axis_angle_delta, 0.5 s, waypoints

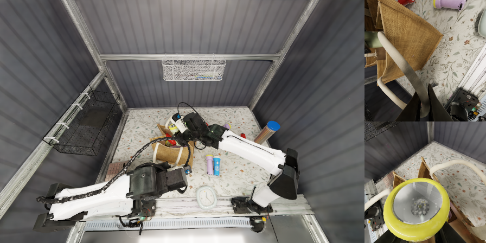R 300 89 248, 41 64 -65, 74 -65 -17, 35. L 131 129 214, 56 -9 -82, -81 -25 -53, 10. Camera -51 61 796, 63 -1 -78, -2 -100 0

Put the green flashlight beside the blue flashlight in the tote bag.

right position: -1.7 0.0 1.5; rotation: 0.18 -0.78 0.60 21.0; gripper: 0.0
left position: 0.2 -0.1 0.2; rotation: -0.53 -0.85 -0.02 0.7; gripper: 0.0
